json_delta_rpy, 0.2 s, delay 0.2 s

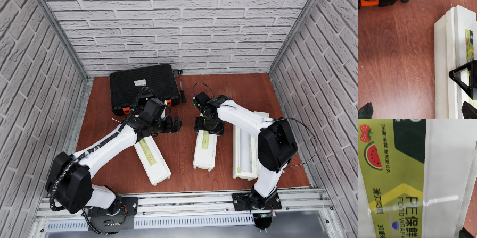R 304 -119 79, 7 -2 -100, -21 -98 1, 88. L 308 58 149, 42 -47 -77, -18 -88 44, 97. Camera -98 44 878, 51 -3 -86, -4 -100 1

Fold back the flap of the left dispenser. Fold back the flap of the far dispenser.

{"right": {"position": {"x": 0.1, "y": -0.2, "z": -2.8}, "grip": 0.48}, "left": {"grip": 1.00}}
